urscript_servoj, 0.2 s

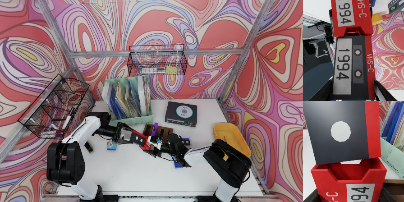R joints 43 102 35 50 -29 -16, 264 57 116, 28 93 -24, 96 -26 13, 66. L joints -2 96 74 -83 74 -59, 258 132 227, -12 -96 -26, 95 -19 25, 59. Camera -89 3 843, 70 3 -71, 1 -100 -3
servoj([0.7562, 1.7827, 0.6155, 0.8698, -0.5049, -0.2730]) # right
rq_move(69) # right
servoj([-0.0426, 1.6808, 1.2829, -1.4551, 1.2917, -1.0268]) # left
rq_move(88) # left

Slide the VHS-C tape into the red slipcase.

servoj([0.7561, 1.7800, 0.6106, 0.8857, -0.5097, -0.2690]) # right
rq_move(186) # right
servoj([-0.0543, 1.6866, 1.2666, -1.4369, 1.2887, -1.0113]) # left
rq_move(202) # left
